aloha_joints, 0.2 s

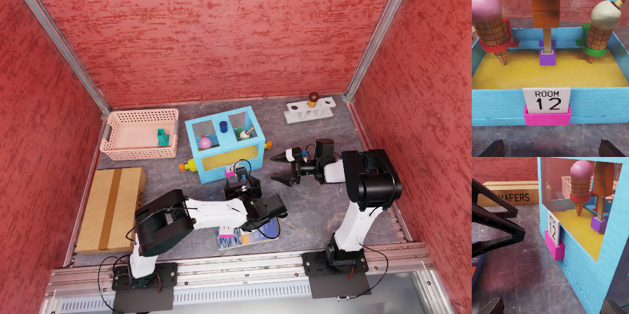R joints -1 108 38 28 -82 -42, 314 -145 94, 13 98 -12, 99 -13 2, 69. L joints -71 115 71 -29 -69 -71, 272 -13 103, 92 20 -34, 21 -98 -1, 67. Camera -119 4 887, 53 -1 -85, -6 -100 -2
[-1.239, 2.009, 1.246, -0.508, -1.196, -1.246, 0.75, -0.010, 1.877, 0.659, 0.489, -1.423, -0.725, 0.78]

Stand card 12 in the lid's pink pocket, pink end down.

[-1.267, 1.987, 1.262, -0.600, -1.235, -1.319, 0.76, -0.010, 1.877, 0.659, 0.489, -1.423, -0.725, 0.78]
